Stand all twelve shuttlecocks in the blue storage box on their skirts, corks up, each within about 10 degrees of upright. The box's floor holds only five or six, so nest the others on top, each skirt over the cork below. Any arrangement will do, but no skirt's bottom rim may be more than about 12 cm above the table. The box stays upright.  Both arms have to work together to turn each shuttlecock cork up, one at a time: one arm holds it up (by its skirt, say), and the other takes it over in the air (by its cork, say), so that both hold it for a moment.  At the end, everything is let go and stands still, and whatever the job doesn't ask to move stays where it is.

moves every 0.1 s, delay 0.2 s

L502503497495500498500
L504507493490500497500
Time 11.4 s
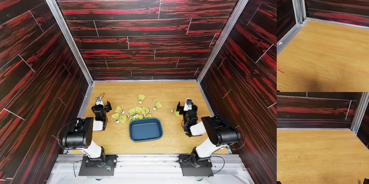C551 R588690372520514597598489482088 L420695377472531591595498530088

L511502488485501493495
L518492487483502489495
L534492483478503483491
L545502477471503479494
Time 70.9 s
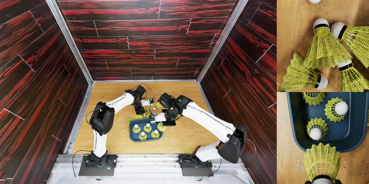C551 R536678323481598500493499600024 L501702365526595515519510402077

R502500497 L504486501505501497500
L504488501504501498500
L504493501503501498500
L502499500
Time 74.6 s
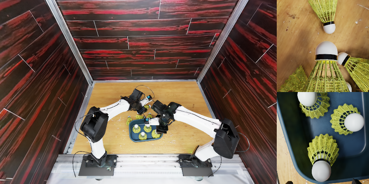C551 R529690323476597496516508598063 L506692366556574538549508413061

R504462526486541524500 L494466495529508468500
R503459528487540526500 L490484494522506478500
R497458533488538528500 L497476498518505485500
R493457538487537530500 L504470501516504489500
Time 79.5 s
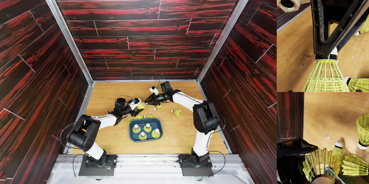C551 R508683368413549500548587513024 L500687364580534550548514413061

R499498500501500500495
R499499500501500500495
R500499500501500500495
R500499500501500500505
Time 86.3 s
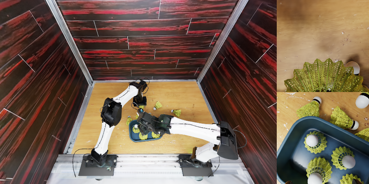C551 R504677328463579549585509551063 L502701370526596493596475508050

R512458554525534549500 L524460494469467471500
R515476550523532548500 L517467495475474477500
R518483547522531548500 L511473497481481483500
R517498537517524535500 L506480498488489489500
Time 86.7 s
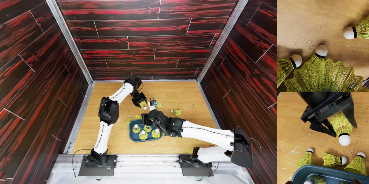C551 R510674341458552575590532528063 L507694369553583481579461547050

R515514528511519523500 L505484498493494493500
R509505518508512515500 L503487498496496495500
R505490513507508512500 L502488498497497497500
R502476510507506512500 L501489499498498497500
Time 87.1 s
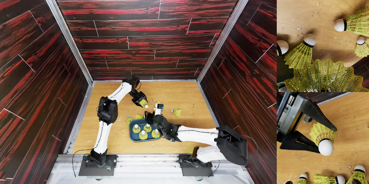C551 R515685348465539585588546515063 L508691369559578479572460556050

R503477509506505510500 L501489499499498498500
R504482507504505508500 L500490499
R505484507504505506500 L500491499
R504487505503504505500 L499492500
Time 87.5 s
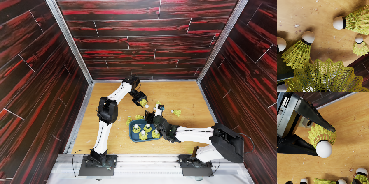C551 R515683349464533587585550515063 L509691369561576478571460558050

R503490503502502503500 L499492500
R502492502501501502500 L499492500
R500495501 L500493500
L500493500
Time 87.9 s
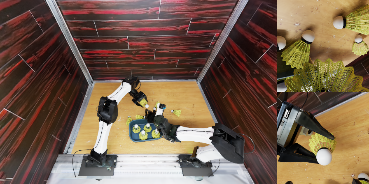C551 R516680351466530589583553514063 L509691369561576478570461559050

L501495501
L501498500
L501500500
hold
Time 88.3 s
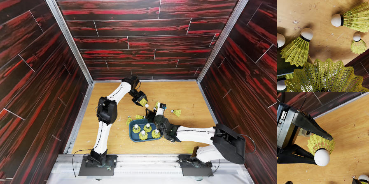C551 R516679351466529589583554514063 L509689369562576479570459559050

hold
hold
R500502499
R500503499
R500503499
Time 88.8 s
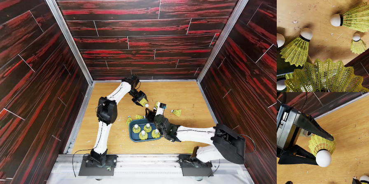C551 R516679351466529589583554514063 L509689369562576479570459559050

hold
hold
R493495508505498504500
R485489517509496508500
R481497528510495507500
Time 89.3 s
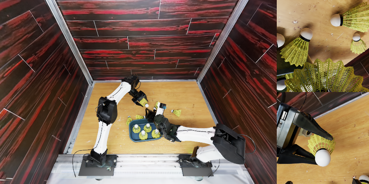C551 R516679351466529590583554514063 L509689369562576479570459559050

R479503535509495505500
R483505530506497503495
R488505523503499502495
R492499511502499502490
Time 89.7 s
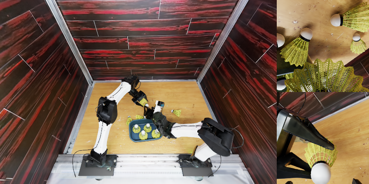C551 R513684362466525591582554516062 L509689369562576479570459559050

R493497505502498502490
R495497501502498502490
R495498500501498501490
R495499500501498501490
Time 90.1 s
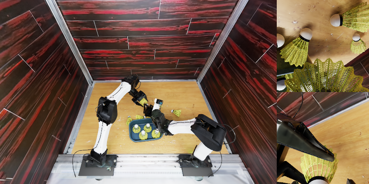C551 R512684364467524591582555516048 L509689369562576479570459559050

R496499500501498501490
R496499501501498501490
R497500500501499500490
R498499500501499500490
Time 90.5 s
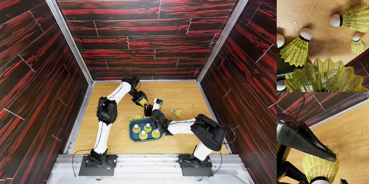C551 R511684364465523591581556517033 L509689369562576479570459559050

R499499500501500500490
R500500501500500500490
R500499500500500500490
R500499500500500500495
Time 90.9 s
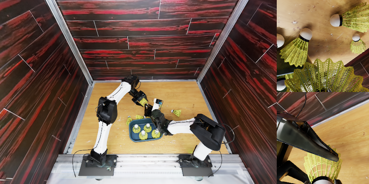C551 R511684364465523591581556518024 L509689369562576479570459559050

R500500500500500500495
R500500500500500500495
R500500500500500500505
L497500498499501500536
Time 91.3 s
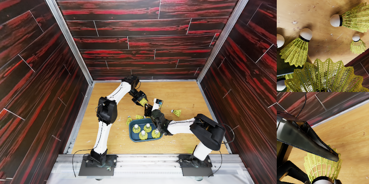C551 R511684364465523591581556518024 L509689369562576479570459559050

L494499497498502500536
L489495498500503501521
L483490500502504502500
R500511491493496491500 L472480508515507501490
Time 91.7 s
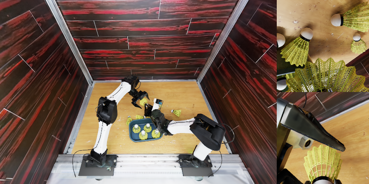C551 R511684365465523591581556518024 L508689368561576478571460558085

R499523481486492481500 L463471514527510500495
R501521467479487472500 L451467505538513502490
R502512455474484468500 L445467498546516504490
R503500447473482467500 L441471489549518509490
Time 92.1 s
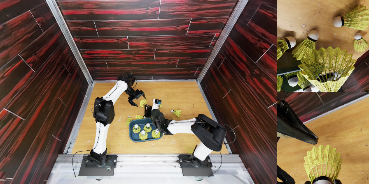C551 R510687362464535586586547517024 L498682369559580488574452546077

R505498444471481466500 L441474490551518512493
R510504441469481464500 L438484491552517517500
R513508439468481462500 L434492491551516521500
R516511434466481460500 L430502487549513527500
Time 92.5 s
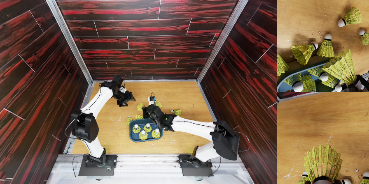C551 R505677351460559570591532526024 L477673359553583517583445511064

R516515431464480458500 L428507485548511530500
R516522429462480456500 L439512481537506526500
R517523427461480455500 L450513479527501520500
R504517444470485464500 L471506493517501513500
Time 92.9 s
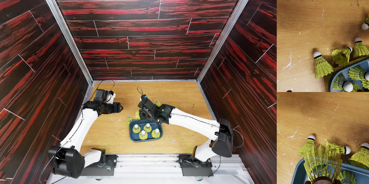C551 R500672337469585543591514539024 L455676346536580548593467485064

R492510461479489474500 L486502504509502508500
R501508475487495482500 L496498512506503505500
R513507482491498487500 L498498513504502503500
R523507484494499489500 L498497511504501502500
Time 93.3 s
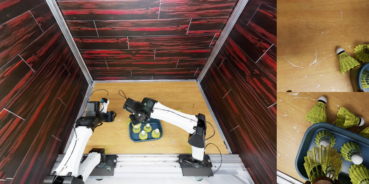C551 R490674327483596521587504549024 L448679342529577557596477482064

R519505488495500491500 L498497510503501502500
R516503490496500492500 L498498509503501501500
R515503490497500493500 L499498506
R512502492498500494500 L499497504
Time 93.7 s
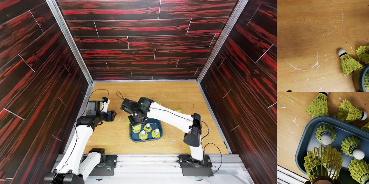C551 R493675325488598517587502550024 L448679344529576558596479480064

R508502494498500496500 L501498501
R505501496
R502500499
R500500500
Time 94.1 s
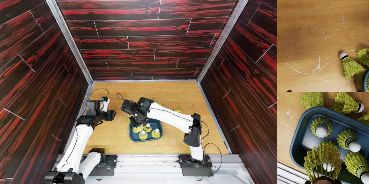C551 R496675323493599515587498550024 L448678345528575559596480480064

hold
hold
R498500501
hold
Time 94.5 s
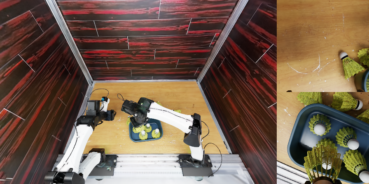C551 R496675323494599515587498550024 L448678345528575559596480480064

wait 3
R488504511502499503500
R477508522503498506500
R469524532504498507500
R466539537504499507500
R478551528503500505500
R488559515502501503500
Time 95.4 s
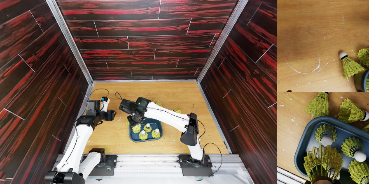C551 R488680329488598517586501551024 L448678345529575559596480479064

R502554503500500499500
R508541498499500497500
R504521500
R502510501
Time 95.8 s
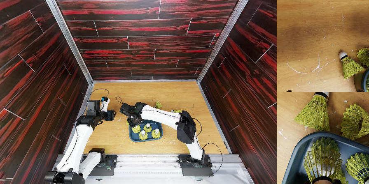C551 R489698331492598516587499549024 L448678345529575559596480479064

R500505502
R502505501
R503505501
R504505500
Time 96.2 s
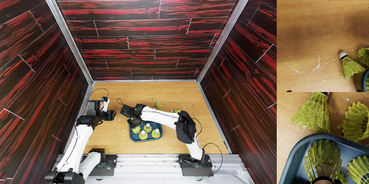C551 R489699331491598516587500549024 L448678345529575559596480479064

R504504500
R503502501
R501500501500500500524
R501498502500500500524
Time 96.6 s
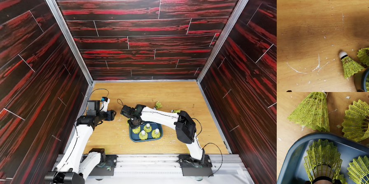C551 R490701331492598516587499549024 L448678345529575559596480479064

R501499502500500500515
R501499501
hold
hold
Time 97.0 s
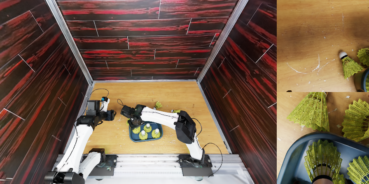C551 R490701331492598516587499550047 L448678345529575559596480479064

R507490499499502498500
R514482497498504495500
R521471505498513495527
R525461514499521497527
R538465533500536498514
R550472545500547498500
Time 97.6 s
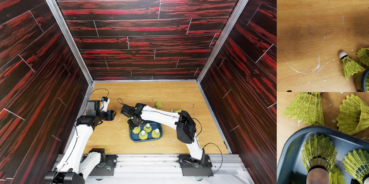C551 R492695332495599514590498543074 L448678345529575559596480479064

R558479555500554498500
R559482558501556498500
R557494558502556498500
R554510556501555498500
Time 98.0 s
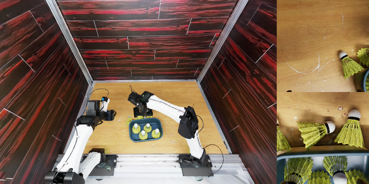C551 R508687350501599515600500495074 L448678345529575559596480479064

R555526553499553496500
R555532551498552495500
R546529548499542497500
R537524543500533498500
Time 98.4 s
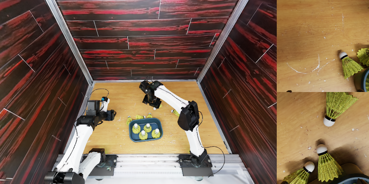C551 R525692369509599513583500444074 L448678345529575559596480480064

R522515525500520498500
R509507509500510498500
R502503498499504497500
R500502496499502497500
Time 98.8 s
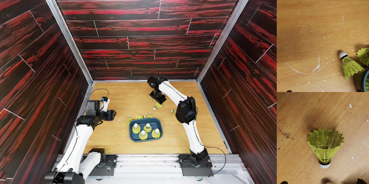C551 R535697381511599511564501423074 L448678345529575559596480480064

R500502496499502497500
R500502496499501497500
R501502497499501497500
R501502498
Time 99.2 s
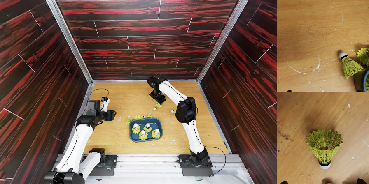C551 R535697381512599510563501422074 L448678345529575559596480480064

R502503499
R502502500
hold
hold
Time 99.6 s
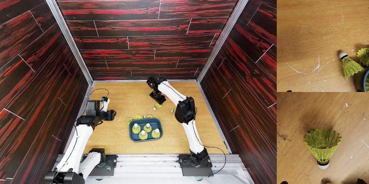C551 R535698380514599509563498422074 L448678345529575559596480480064

hold
hold
R497508508502498503505
R495515515504497505505
R498533517504496505500
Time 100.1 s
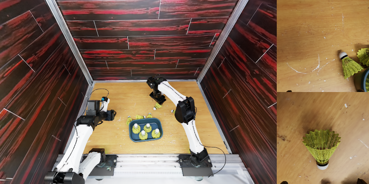C551 R535698380514599510563498422076 L448678345529575559596480480064

R502547516503496504500
R505550512501497503500
R506545511502499503500
R505534506500500502500
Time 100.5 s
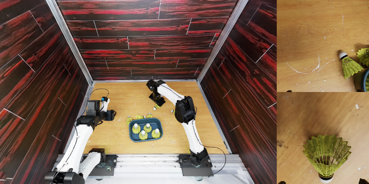C551 R536710382514598510565498424078 L448678345529575559596480480064

R504526500498500501500
R502515500499500501495
R502510499499500501495
R502507499499500501492
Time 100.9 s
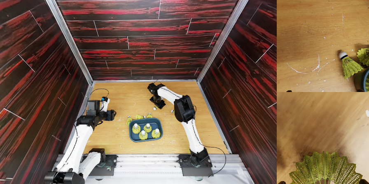C551 R537718383514599509564498423077 L448678345529575559596480480064

R502506499499500501492
R503506499499500501492
R503506499499500501492
R502505499499500501492
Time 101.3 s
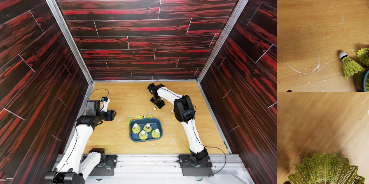C551 R537718383514599510564498423065 L448678345529575559596480480064

R500502500500500502492
R499500501500500502492
R499500500500499502492
R499498500500499501492
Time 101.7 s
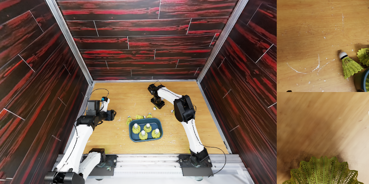C551 R538720382514599509564498423054 L448678345529575559596480480064

R499498499500500501495
R499498499499500501495
R500489492497500501506 L506498507502496499500
R501480485494501500500 L512495513503493497500
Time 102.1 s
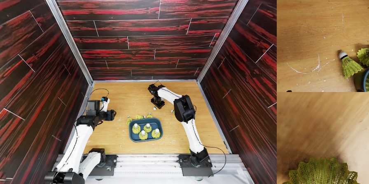C551 R538720382514599509564498424053 L448678345529575559596480480064

R498462481491500502500 L532491518506492493500
R495445479490499505500 L546489522508492489500
R481436481489499518500 L560487523509492485500
R470436478486499528500 L565487524509491482500
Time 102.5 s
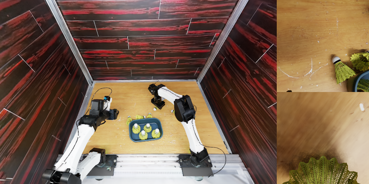C551 R537715379511599502565494424053 L458676347532572562595475479064

R462441478484499542500 L567488523507488479500
R455445480483500551500 L567488523506487476500
R457450478483500555500 L566488521505485474500
R458451478485499556500 L567487520505485473500
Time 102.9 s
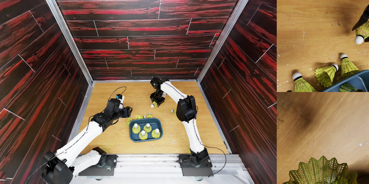C551 R528701376478597489564506423053 L482674350544563565589460479064

R469463475486500543500 L560494514502489479500
R479472478489501532500 L552500509500493486500
R486477486494501520500 L530498508501494491500
R489479492499500513500 L513496507502495495500
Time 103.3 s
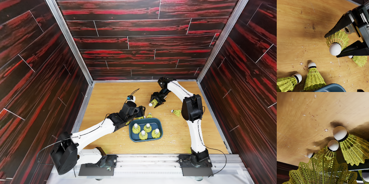C551 R522695370440576475555516418053 L504676351550556566582444485064

R491478499503500508500 L502495508503495497500
R493479500504499506500 L500496507503496498500
R495481499503500504500 L499497507503497499500
R496483499503500504500 L499498506502497499500
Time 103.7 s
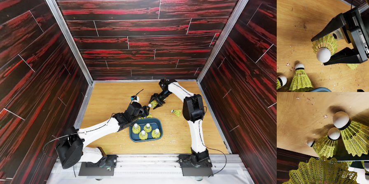C551 R520694368434570473553518417053 L507676351551554567580441486064

R497485499503500503500 L499500504
R497490499 L499502503
R498498499 L499503502
R499503499 L500502500
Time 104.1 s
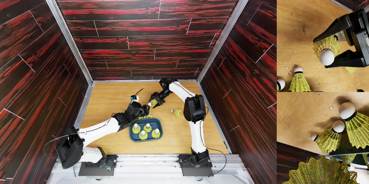C551 R519689368431568475552523418053 L507675352550552569579440487064

R499504499 L500502499
R499504499
R499504499
R499503499
R500503499
R500503499
R500503500
R500503500
R500502500
R500502500
R500502500
R500502500
R500502501
R500502500
R500502500
R500502501 L509498508502503498500
R500502501 L518494516504505495500
L527499527504505494500
